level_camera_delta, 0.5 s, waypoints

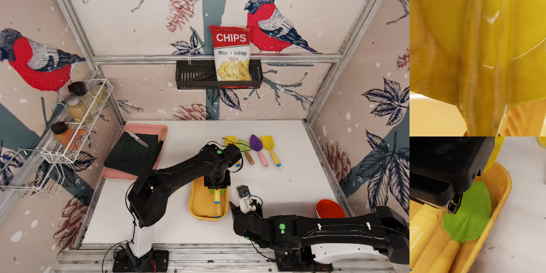R 119 724 298, -30 51 80, 93 -1 36, 45. L 47 765 383, 4 100 8, 100 -4 1, 21. Camera 874, 0 76 65, 100 1 0

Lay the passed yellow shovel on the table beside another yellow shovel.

R465490466505509502501 L502481505496469505479
